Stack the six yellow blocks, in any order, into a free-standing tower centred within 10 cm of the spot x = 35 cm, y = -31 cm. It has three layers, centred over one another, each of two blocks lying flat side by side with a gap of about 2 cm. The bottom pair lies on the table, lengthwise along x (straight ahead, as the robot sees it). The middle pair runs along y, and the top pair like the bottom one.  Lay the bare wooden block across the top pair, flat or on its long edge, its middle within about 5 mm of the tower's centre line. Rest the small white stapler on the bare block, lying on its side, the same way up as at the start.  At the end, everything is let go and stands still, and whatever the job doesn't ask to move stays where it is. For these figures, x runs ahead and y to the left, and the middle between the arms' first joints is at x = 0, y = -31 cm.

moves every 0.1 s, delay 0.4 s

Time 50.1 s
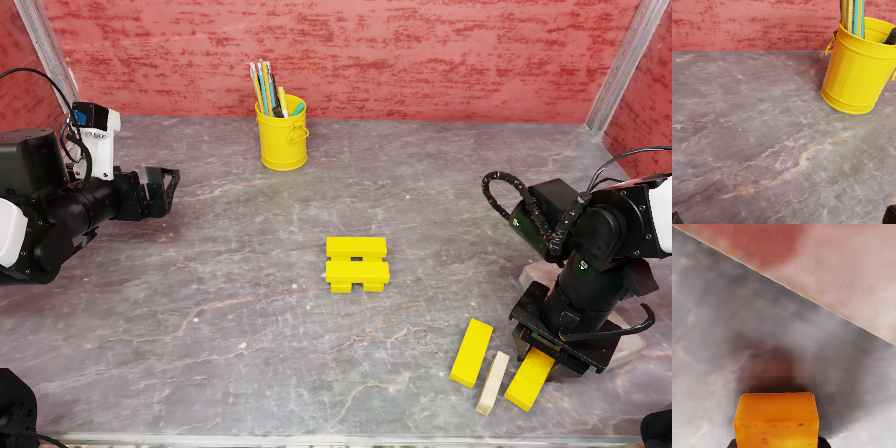C542 R563621320500600500575500434029 L433595381523529593597489479090

R460483525498480499490
R448486537499480500490
R445486542500482501490
R443486543502482501490
R443487542501482501490
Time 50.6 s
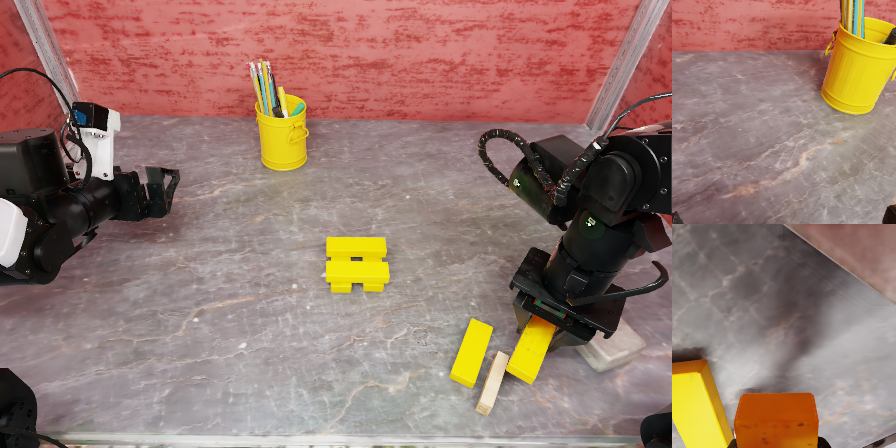C542 R558610324499600500582501443029 L433595381523529593597489479090

R444490539501482501490
R446492538500482500490
R446494537499481500490
R446495536499480499490
R447497535499480499490
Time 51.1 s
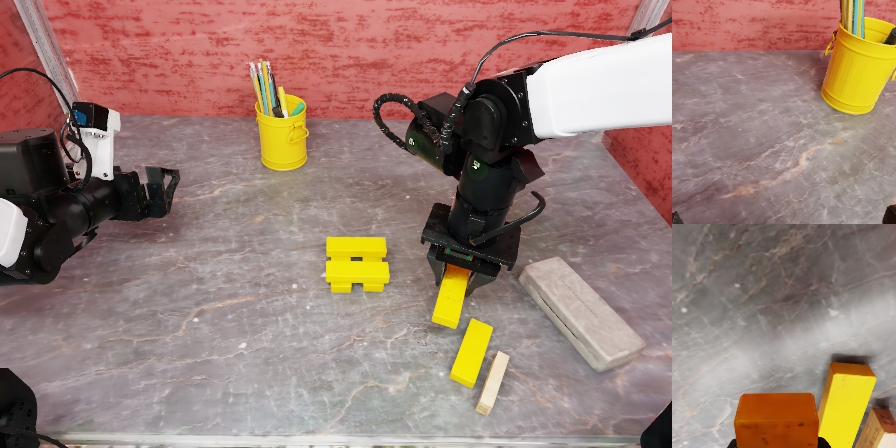C542 R536606341499600500593501463029 L433595381523529593597489479090

R448499533498480499490
R460509525498483498490
R472520516497486498490
R489517503497491497490
R495509499497494498490
